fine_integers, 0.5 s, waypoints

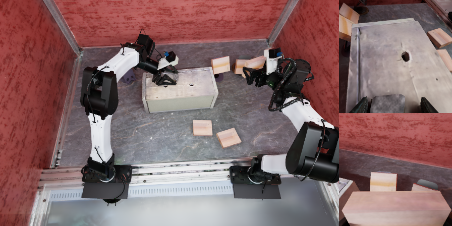R 404 -306 216, 87 39 -30, 40 -92 -3, 86. L 394 28 156, -12 -86 -50, -99 12 3, 61. Camera -138 35 845, 46 2 -89, 1 -100 -1
40430,-30605,21625,-22931,-4442,-16730,8575,39446,2760,15609,14766,-16347,8216,6139

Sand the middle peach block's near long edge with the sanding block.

41644,-36891,19364,-24639,-3198,-15841,4554,39959,3362,21320,14685,-16585,8562,6507
